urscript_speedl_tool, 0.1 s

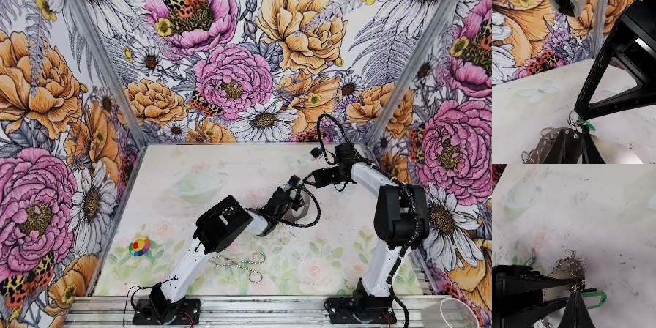R 240 775 571, -68 68 28, 70 47 53, 2. L 211 800 561, 62 11 78, 78 0 -62, 16. Camera 886, 0 76 65, 100 0 0

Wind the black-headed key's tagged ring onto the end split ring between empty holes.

speedl(in_tool([0.000, 0.000, 0.000, 0.00, 0.00, 0.00]), a=5) # right
rq_move(255) # right
speedl(in_tool([0.000, 0.000, 0.000, 0.00, 0.00, 0.00]), a=5) # left
rq_move(208) # left
